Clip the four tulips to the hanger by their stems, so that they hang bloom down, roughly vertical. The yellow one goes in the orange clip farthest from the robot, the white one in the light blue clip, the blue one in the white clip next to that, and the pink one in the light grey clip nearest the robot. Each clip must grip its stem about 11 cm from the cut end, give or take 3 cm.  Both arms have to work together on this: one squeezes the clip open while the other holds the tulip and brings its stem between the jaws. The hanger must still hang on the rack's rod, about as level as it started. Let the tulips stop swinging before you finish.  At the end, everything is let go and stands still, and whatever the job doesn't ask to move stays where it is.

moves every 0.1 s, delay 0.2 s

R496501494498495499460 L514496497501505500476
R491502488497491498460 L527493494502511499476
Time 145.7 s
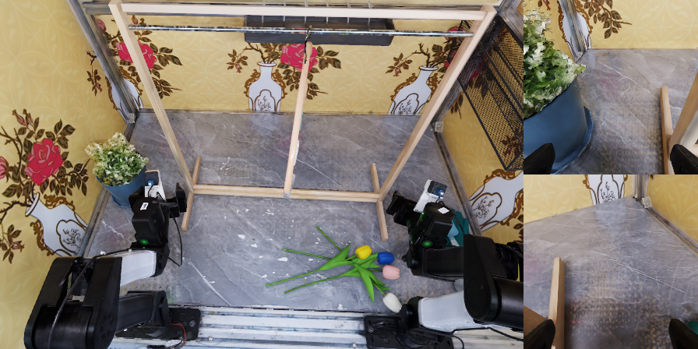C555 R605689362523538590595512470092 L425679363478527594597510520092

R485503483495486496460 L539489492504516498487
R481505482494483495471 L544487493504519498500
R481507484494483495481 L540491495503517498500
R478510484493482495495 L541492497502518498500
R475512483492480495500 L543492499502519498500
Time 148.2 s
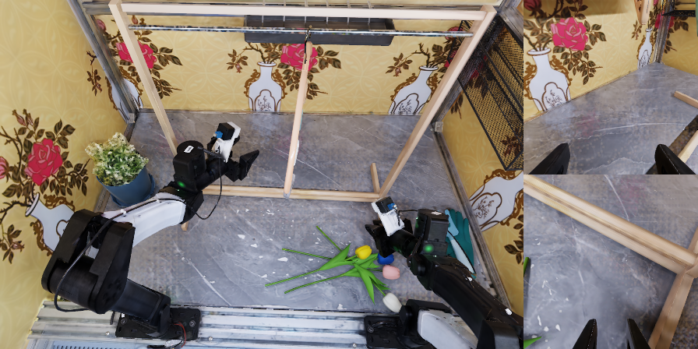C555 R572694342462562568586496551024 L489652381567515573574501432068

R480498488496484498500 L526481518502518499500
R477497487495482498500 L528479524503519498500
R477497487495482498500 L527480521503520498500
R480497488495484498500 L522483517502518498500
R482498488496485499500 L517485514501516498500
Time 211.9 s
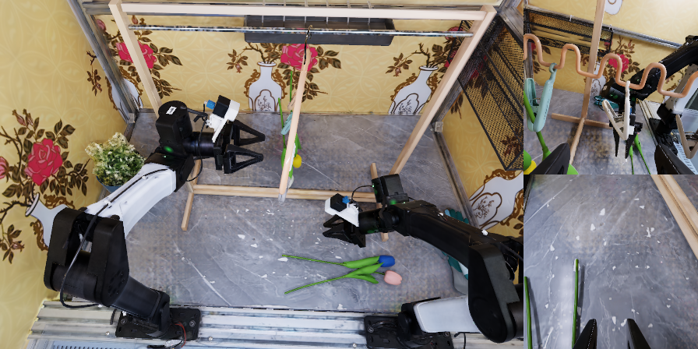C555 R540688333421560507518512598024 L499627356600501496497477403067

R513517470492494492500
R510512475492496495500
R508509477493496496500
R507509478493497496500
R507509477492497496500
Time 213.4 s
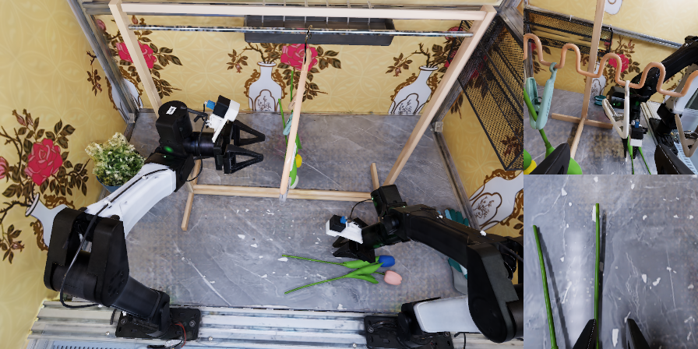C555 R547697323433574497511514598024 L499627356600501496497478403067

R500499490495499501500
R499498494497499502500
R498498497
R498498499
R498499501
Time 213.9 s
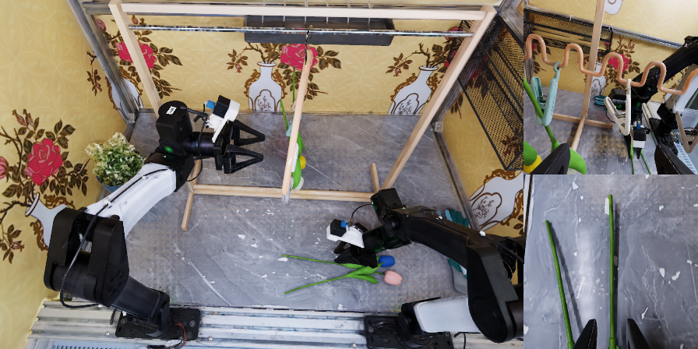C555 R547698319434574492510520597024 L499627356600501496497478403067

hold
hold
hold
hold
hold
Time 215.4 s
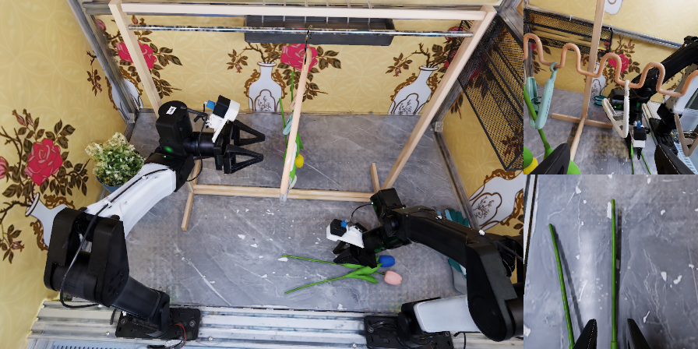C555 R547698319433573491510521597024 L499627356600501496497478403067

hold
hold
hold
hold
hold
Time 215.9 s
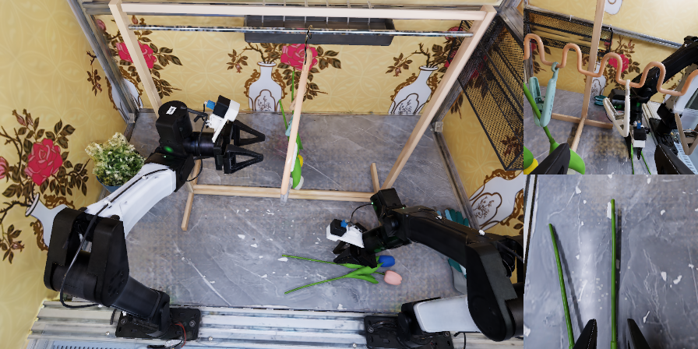C555 R547698319433573491510521597024 L499627356600501496497478403067

hold
hold
hold
hold
hold
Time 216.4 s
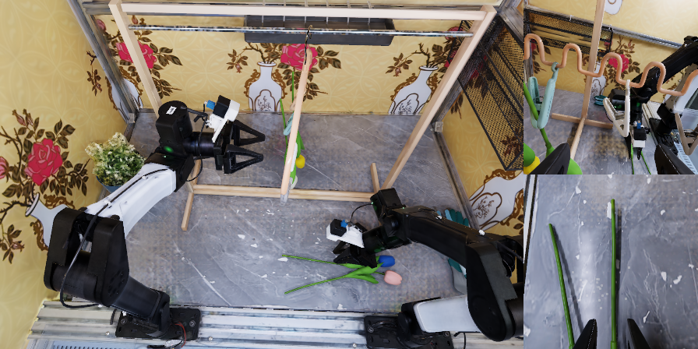C555 R547698319433573491510521597024 L499627356600501496497478403067

hold
hold
R499505498506501499500
R497511496511501499500
R497517494515501498500
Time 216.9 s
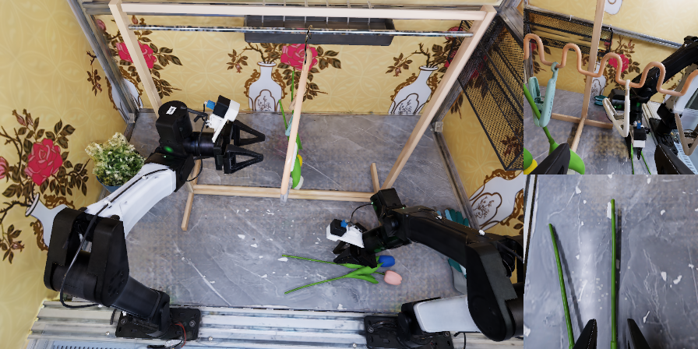C555 R546698320432573492510520598024 L499627356600501496497478403067

R496517496515501498500
R496515503515502498500
R498509507511502498500
R498507507508502499500
R498507506505502499500
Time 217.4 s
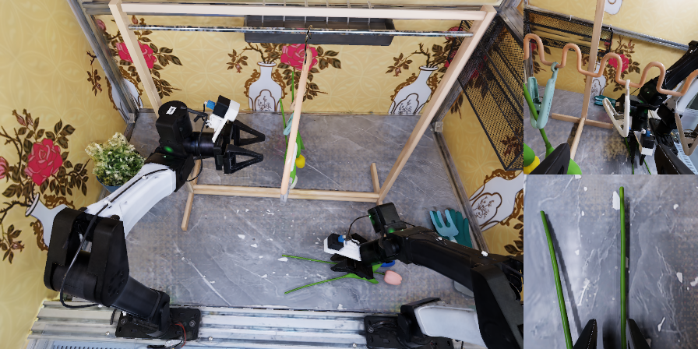C555 R545704316434575502510507599024 L499627356600501496497478403067

R499511502503501499500
R500512499
R500511499
R499510499
R500508498
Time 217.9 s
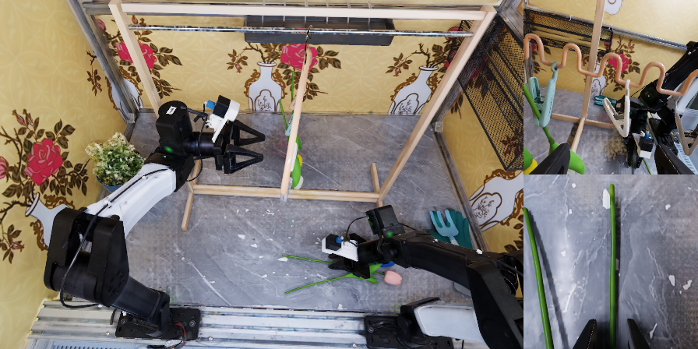C555 R544705318433574505511503599024 L499627356600501496497478403067

R501507497
R501506497
R501506496
R502506496
R502506496
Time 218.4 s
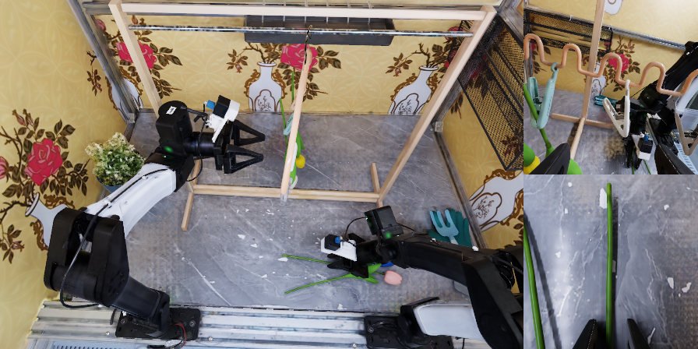C555 R544706319433574507511501599024 L499627356600501496497478403067

R503506495
R504506495
R504506495499501497500
R504506495499501497500
R504506495499500497500
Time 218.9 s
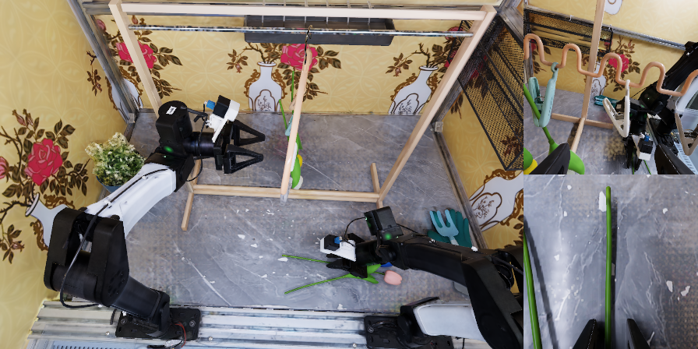C555 R543706319432573507512501599024 L499627356600501496497478403067

R504505496499500497500
R504505496498500497500
R503505496498500497500
R503505496498500497500
R503504496498500497500
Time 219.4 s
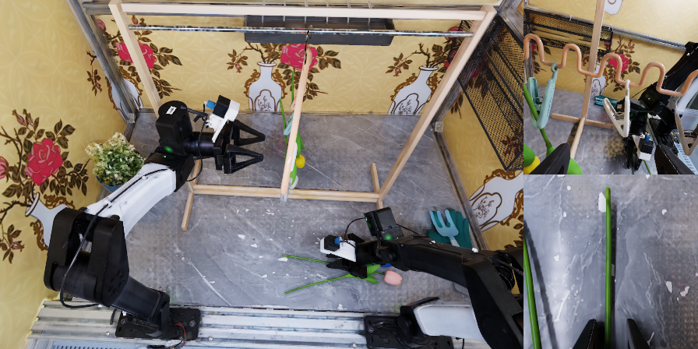C555 R543706319432573508512500599024 L499627356600501496497478403067

R504504496498500497500
R504505496498500497500
R504504496498500497500
R504505496498500497500
R504504496498500498500
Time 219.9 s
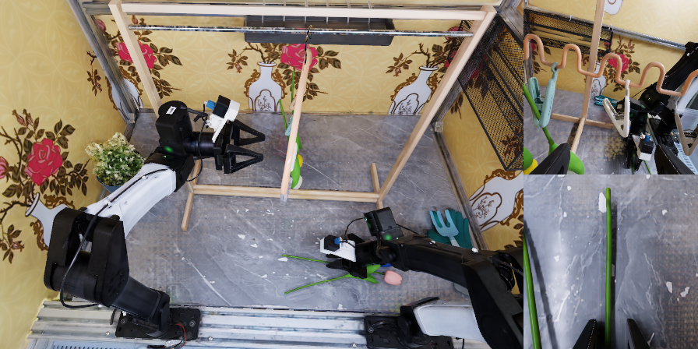C555 R543706319432573508512500599024 L499627356600501496497478403067

R504504496498500498500
R504504496498500497500
R504504496498500497500
R504504496498500498500
R504504496498500498500
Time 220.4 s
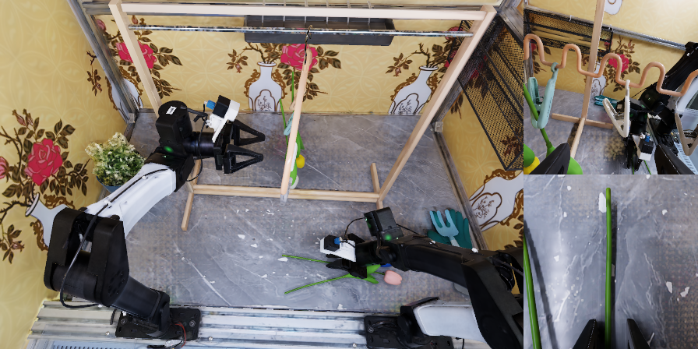C555 R543706319432573508512500599024 L499627356600501496497478403067

R504505496498500497500
R504504496498500497500
R504504496498500497500
R504504496498500498476
R504505496498500497476
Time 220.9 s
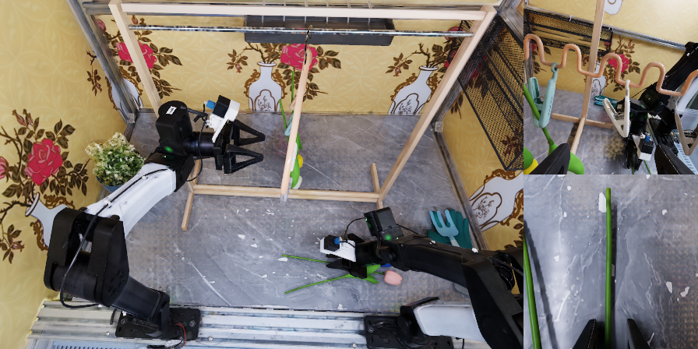C555 R543706319432573508512500599024 L499627356600501496497478403067

R504504500500501497492
R505503501500501497500
R505502501500501497500
R505502501500501497500
R504502501500501497497
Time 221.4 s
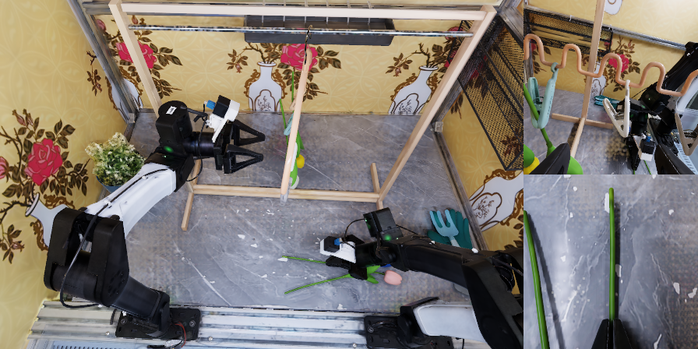C555 R543706318432573506511502599004 L499627356600501496497478403067

R505502501500501497497
R505502501500501497497
R504502501500501497497
R504502501
R504502501
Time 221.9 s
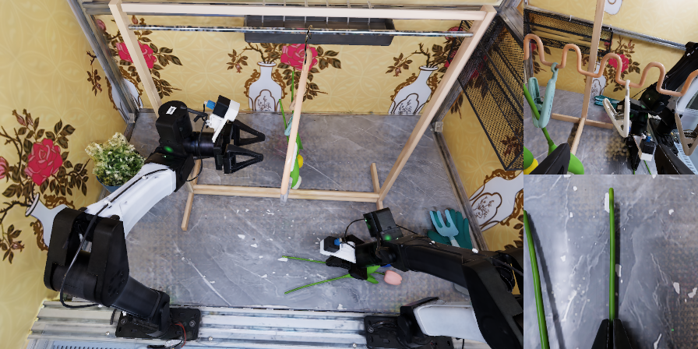C555 R543706318432573506511502599004 L499627356600501496497478403067

R503502501
R503502500
R503502500
R503502500
R502502500
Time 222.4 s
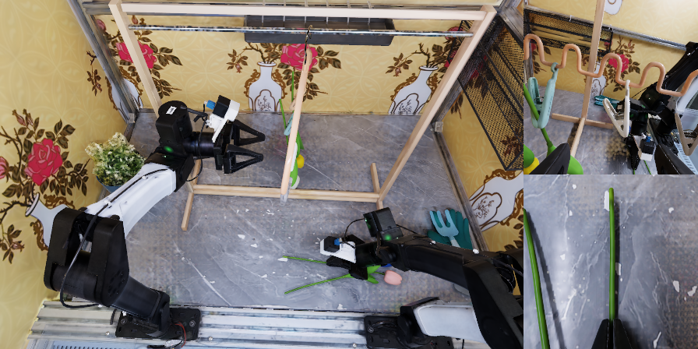C555 R543706318433574506511501599004 L499627356600501496497478403067

R502502500
R501502500
R501502500
R501502500
R502502500
R502502500
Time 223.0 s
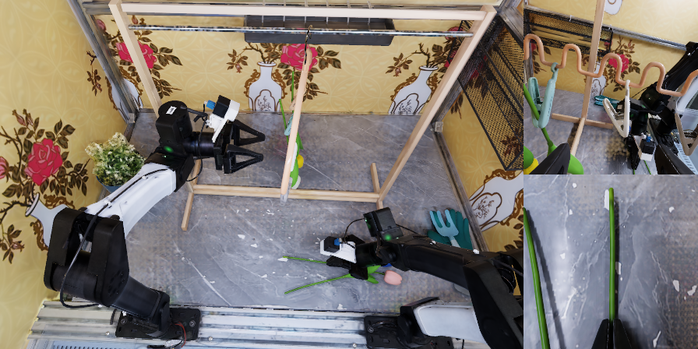C555 R543706318433574506511501599004 L499627356600501496497478403067

R501502500
R501502500
R501502500
R502502500
R502502500
R501502500
R501502500
R501502500
R501502500
R502502500
R502502500
R500492500
R499481500500501498497
R496467503500502497497 L505501500500502500500
R488454508 L509501500500505500500
R482449512501501504497 L511501501500506500500
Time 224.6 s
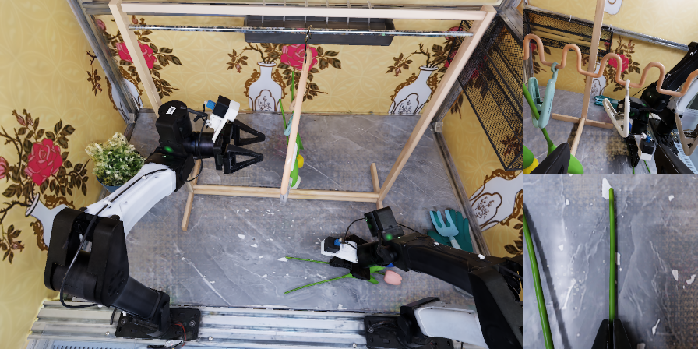C555 R546706317439579507513501599004 L499626356600501496497478403067

R475449517501503514497 L517502499499509500500
R470452519501504522497 L521503497499512500500
R470459517501503523497 L518502497499511500500
R464454521503503530497 L519503497499511500500
R459447527505503535497 L521503496500511500500
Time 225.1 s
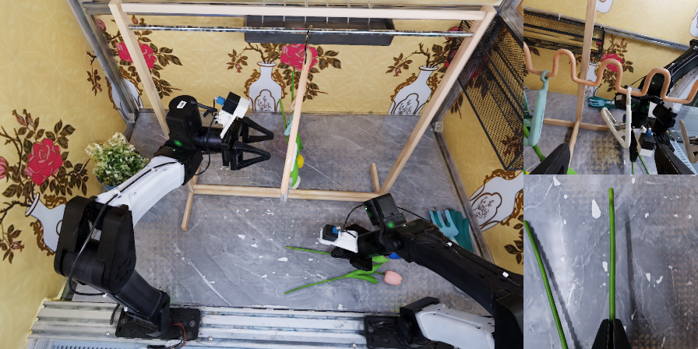C555 R545695320442581509518502598004 L504626357599501488488479403067

R456442531507503540497 L526502494500509500500
R456441531508502541497 L527503493499506500500
R458442528507501542497 L523503493
R461442525507500542497 L519502497
R464437524508499542497 L512502501
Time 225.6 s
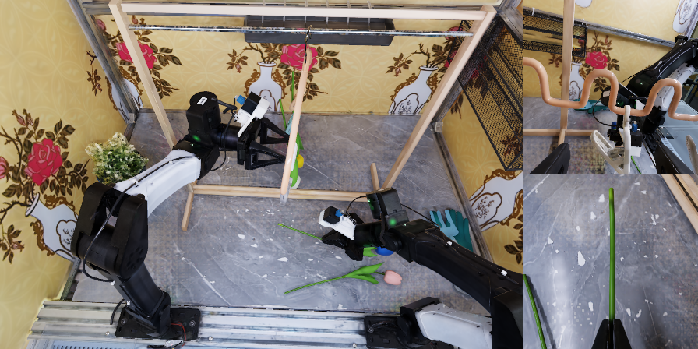C555 R537688328426565518528506596004 L513626354597500475476479405067

R466432524509497542497 L507503504
R469428522510496541497 L504503505
R473427519512494539497 L503504505
R476426513513493536497 L503504504
R479427509514493533497 L503504504
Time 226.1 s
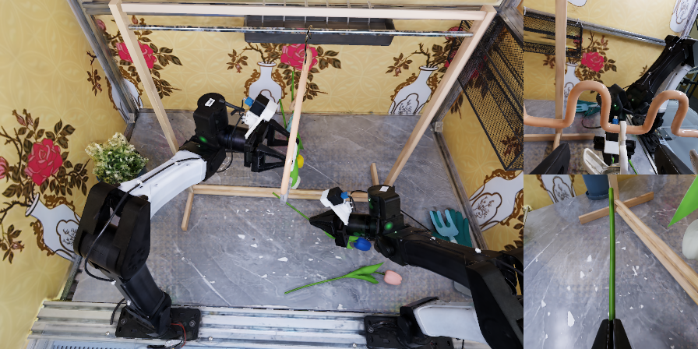C555 R529680339411537528537518591004 L516626353597500474475479406067

R478426504514492529497 L503503503
R479429499514491524497 L502502502
R481437495513490518497
R483441496514491515497
R484447495513492513497
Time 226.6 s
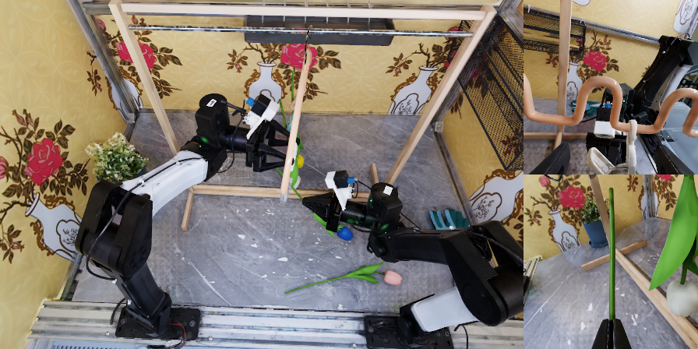C555 R523667346407512534536525590004 L517627354597500475476478405067

R485452493512492511497
R486454493512492510497
R488456493512492510497
R489457492512492509497
R490460490511491509497 L500500499500500500484
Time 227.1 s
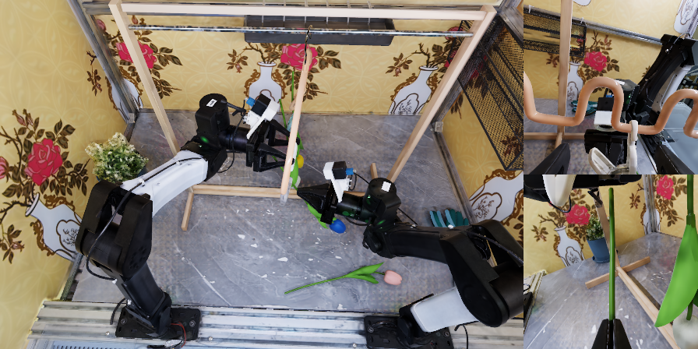C555 R519660349406505535535526590004 L517627354597500476476478405067

R492463489512491508497 L500500499500500500484
R493465489512491508497 L500500499500500500491
R494466489512491507497
R494466489512491507497
R494466489512491507497
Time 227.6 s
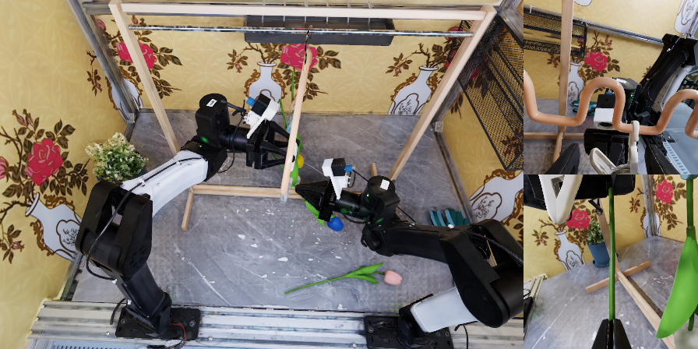C555 R519658349406504535534526590004 L517627354597500476477478405052

R494468489511492507497 L499501497500500500485
R496474489510493506497 L499503495500500500486
R498480490508495504497 L498504493500500500482
R499487493507497503497 L498505491500500500488
R500492496504498502497 L497505492500500500481
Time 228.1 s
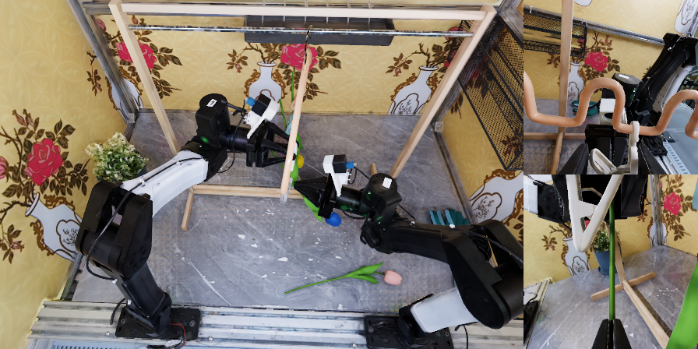C555 R517652348405497530528522593004 L517627354597500476477479405035

R499497499 L497504492499500501487
R500501500 L498504493498501501492
R500503501 L498504493
R500504502 L498504493
R500504502 L498503493
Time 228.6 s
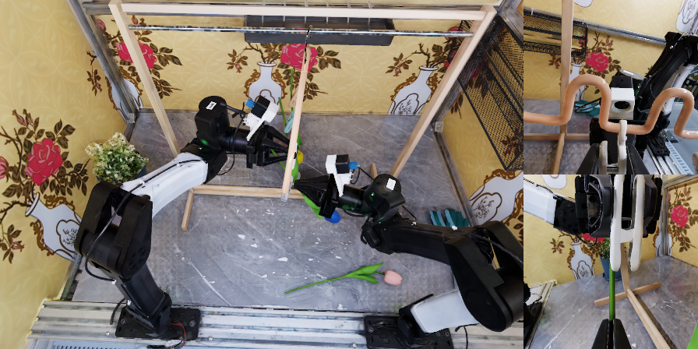C555 R517649346404494527526518595004 L517627354597500477478480405020

R500504501 L498504494498501501506
R500504501 L499504496
R500504501 L500505498
R500503501 L500505498
R500503501 L500505499
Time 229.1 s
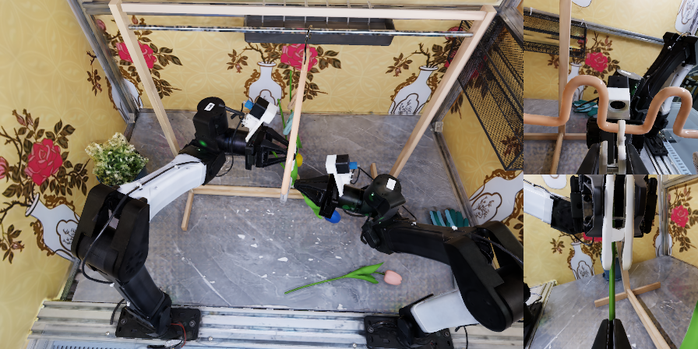C555 R517649346404494527526518595004 L516627352597500477478479405019

R500502500 L500505499
R500502500 L500505499
R500502500 L500505499
L500504499
L500504499
R500502500 L500504499
L500504499
L500504499
L500504499
L500504500
R501501502 L500504499
R502500503499500500497 L500504499
R503497503 L500504500
R503493502 L500504500
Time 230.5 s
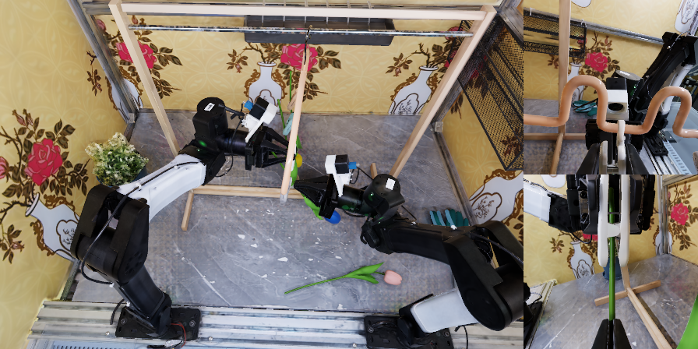C555 R517650347404495527526519595004 L516627352597500477478480405019

R503490503 L500504499
R503486503 L500504499
R503482503 L500504500
R503481502 L500504500
R503480502 L500504500
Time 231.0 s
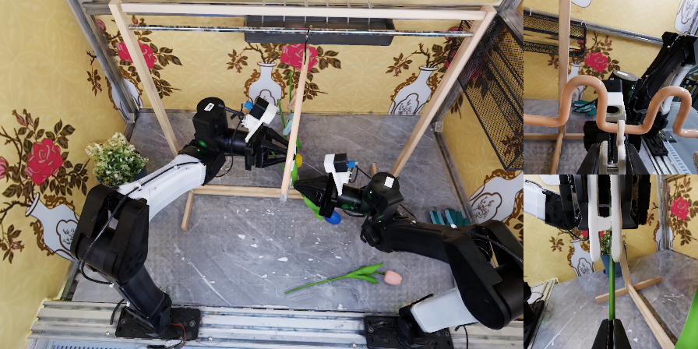C555 R517650347404496527526522594004 L516627352597500477478480405019

R503481502 L500504500
R503482502 L500504499
R503481502 L500504500
R503482502 L500504500
R503482502 L500504500
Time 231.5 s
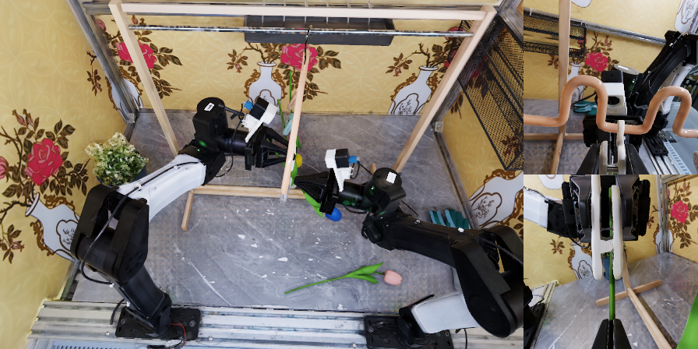C555 R517647348404496527526521594004 L516627352597500477478480405019

R503485501 L500504500
R503487501 L500504500
R503488501 L500504500
R503488501 L500504500
R503488501 L500504500
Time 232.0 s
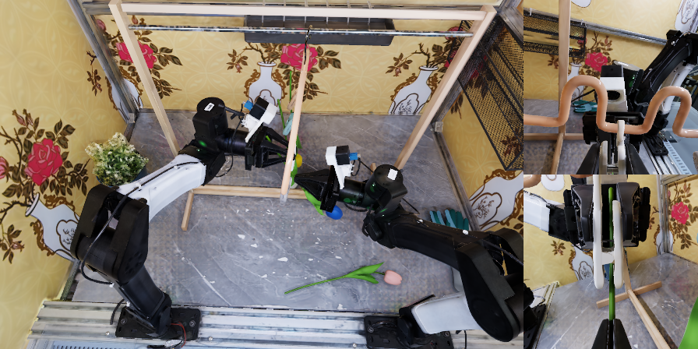C555 R517645348404496527525521594004 L516627352597500477478480405019

R503488501 L500504499
R503489500 L500504500
R502493500 L500504500
R501497500 L500504500
L500504500
L500504499
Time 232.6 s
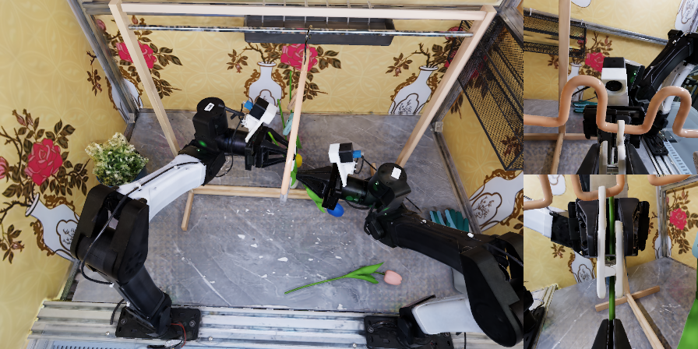C555 R518642348404495527526520595004 L516627352597500477478480405019

L500504500
L500504500
R499500498493498501497 L500505500
R499501496487497503497 L500507500
R499501495481496504497 L501508501498501501514
R499501494479495504497 L501508503
R499502496484497503497 L502507505499501501508
R500503500489499502497 L502496507503501499500
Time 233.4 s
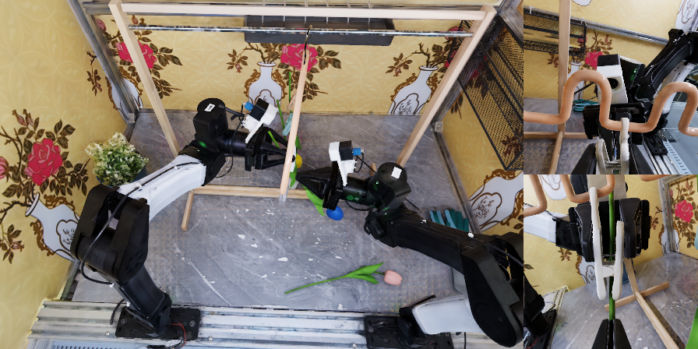C555 R517642346403495523520533592004 L516631352597501477478475406032

R500504500493500500497 L501489509506499497535
R500505500495500499497 L501486510507498497535
R499505500496500499497 L501484510507497497518
R499505500497500499497 L501483510507497497500
R500505500497500499497 L501483510507497497500
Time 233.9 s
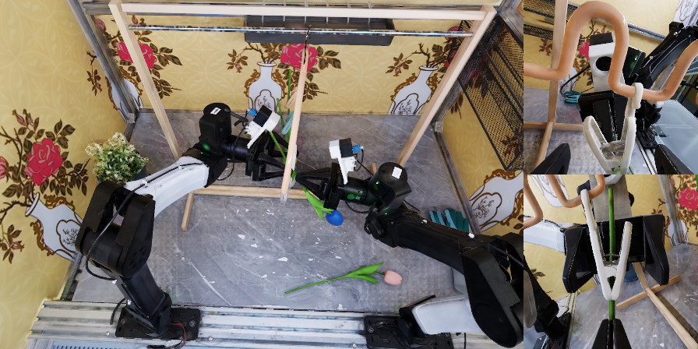C555 R517642347403495523519541589004 L516634351596502473475471408067

R500505500 L501483510508496496500
R500505500 L501484509507497497500
R500505500 L500488508505497497500
R500505500 L500492506503497498500
R500505500 L500498504
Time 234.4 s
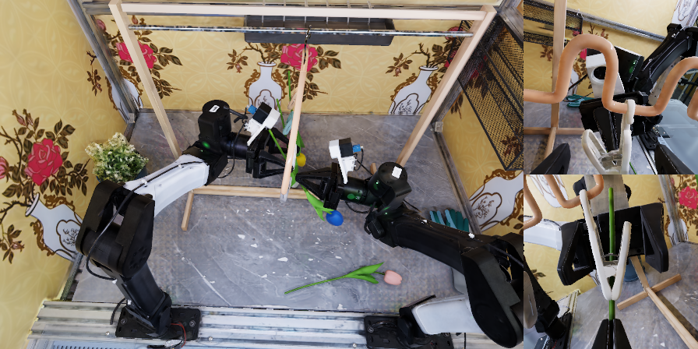C555 R517642347403495523519542589004 L517631352596501473474476406067

R500505500 L500501502
R500505500 L500502502
R500504500 L500503501
R499504500 L500503500
R500504500 L500503499
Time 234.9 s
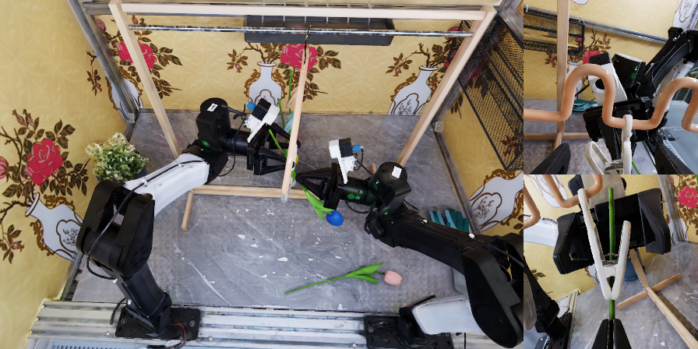C555 R517642347403495523519542589004 L517629353597500475476479405067

R500503499 L500502499
R500503499 L499502499
R500503499 L499502499
R500503499 L500502499
R500503499 L500502499
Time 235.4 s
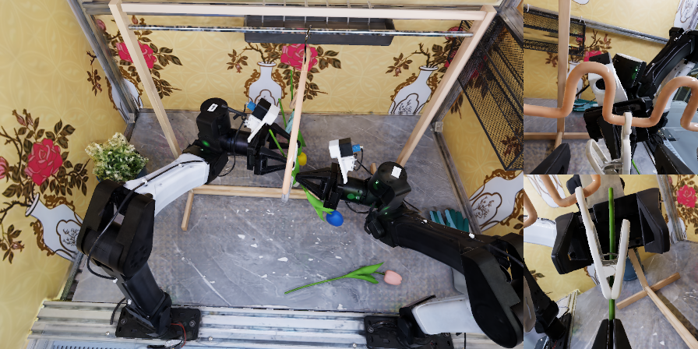C555 R517642347403496524520543588004 L517629353597500475476479405067

R500503499
R500502500
R500503500
R500502500
R500502499
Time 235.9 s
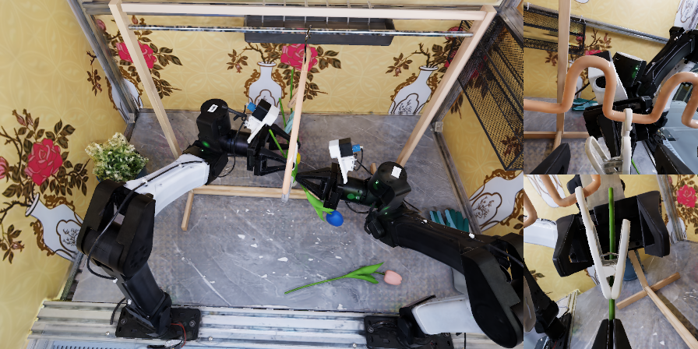C555 R517642347403496524520543588004 L517630353597500475476478405067

R500502500
R500502500
hold
hold
hold
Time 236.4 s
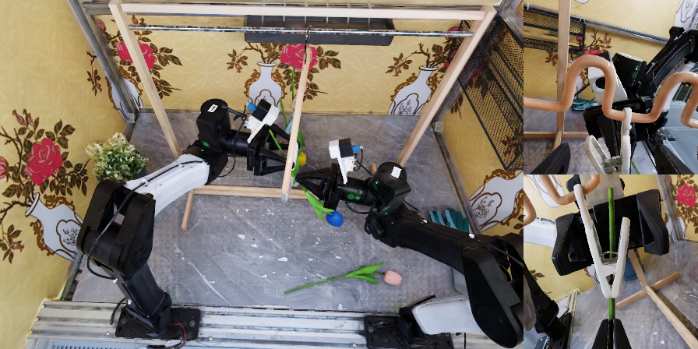C555 R517643347403496524520543588004 L517630353597500475476478405067

hold
hold
hold
hold
hold
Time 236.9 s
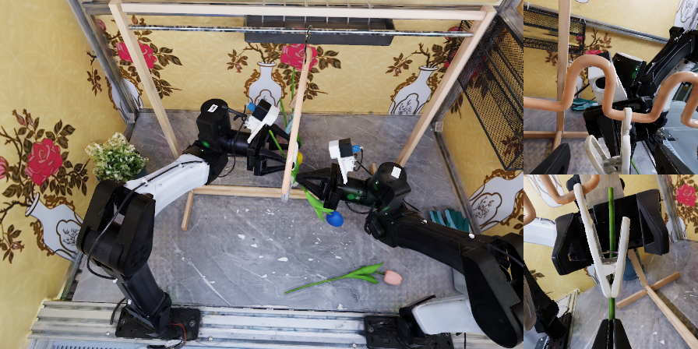C555 R517643347403496524520543588004 L517630353597500475476478405067

hold
hold
hold
hold
hold
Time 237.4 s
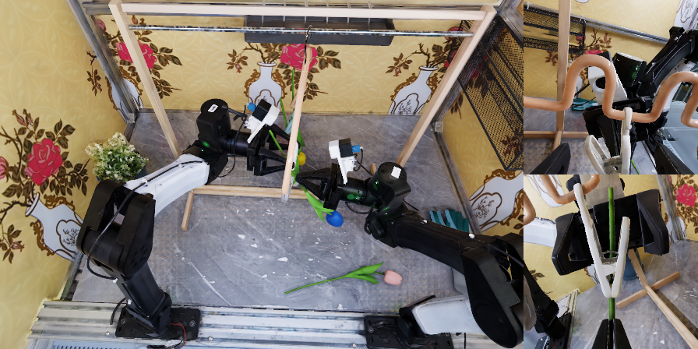C555 R517643347403496524520543588004 L517630353597500475476478405067

hold
hold
hold
hold
hold
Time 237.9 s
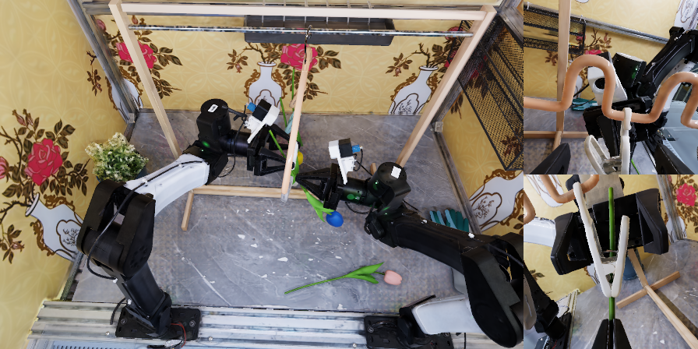C555 R517643347403496524520543588004 L517630353597500475476478405067

hold
hold
hold
hold
hold
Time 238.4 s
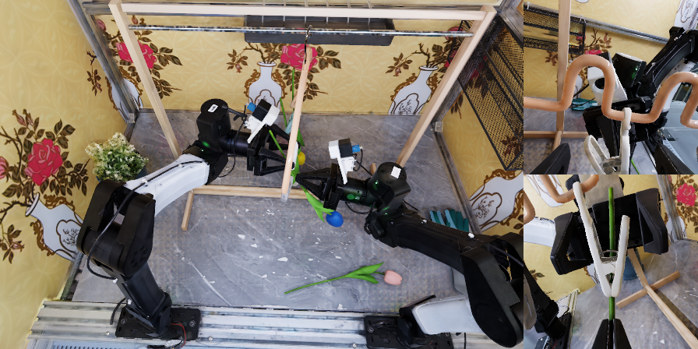C555 R517643347403496524520543588004 L517630353597500475476478405067

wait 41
R500500500500500500514 L486497505
R500500500500500500510 L473494511
R500499500500500500531 L460493512500494500500
R500495501502501501522 L454491509501489500500
R500493502503501502512 L466491500502491500500
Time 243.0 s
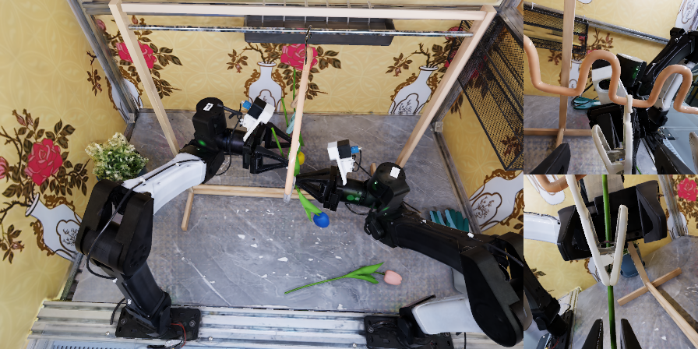C555 R517644346403498523520545587019 L513630356597500478478477405067

R512498497504500500488 L471487484506490500500
R525502492504499498488 L473489475509489499500
R524514484505496493493 L478494464512491499500
R515520477508492488500 L485493462516494499500
R504522476508490488500 L493494468516498499500
